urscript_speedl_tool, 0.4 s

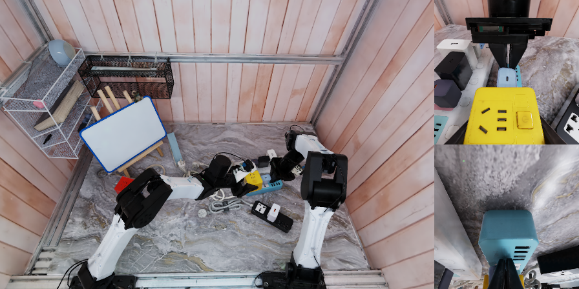R 243 827 492, -35 93 -10, 24 -1 -97, 0. L 151 801 472, 89 40 23, 26 -1 -97, 59. Camera 872, 1 77 64, 100 -1 0

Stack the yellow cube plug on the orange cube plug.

speedl(in_tool([0.000, 0.000, 0.000, 0.00, 0.01, 0.00]), a=5) # right
rq_move(254) # right
speedl(in_tool([0.081, 0.003, -0.024, -0.13, 0.16, 0.12]), a=5) # left
rq_move(139) # left
